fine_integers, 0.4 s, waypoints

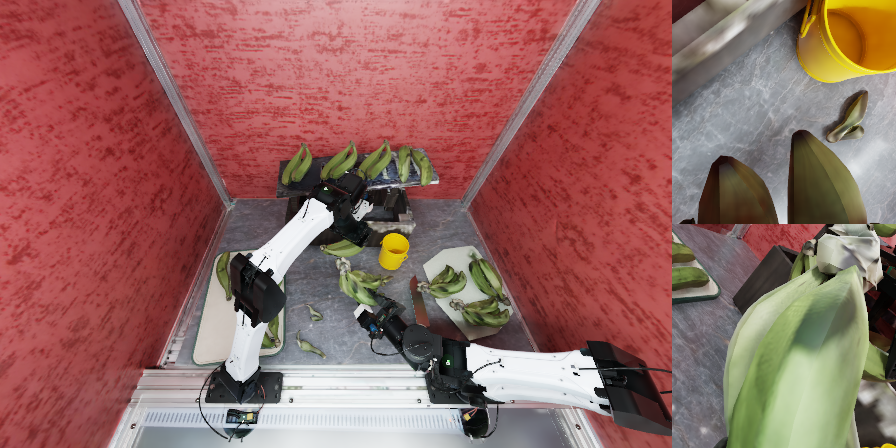R 186 -26 197, 80 57 -16, 54 -58 61, 35. L 377 -9 209, 20 -35 -91, -63 -76 15, 68. Camera -51 59 797, 63 -1 -77, 0 -100 1
18559,-2617,19726,19029,14185,20109,3507,37691,-867,20932,26756,-9196,4560,6789

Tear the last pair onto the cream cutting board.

18438,-8459,18832,19006,16400,17755,2444,36126,4354,20247,27383,-8428,4542,5730
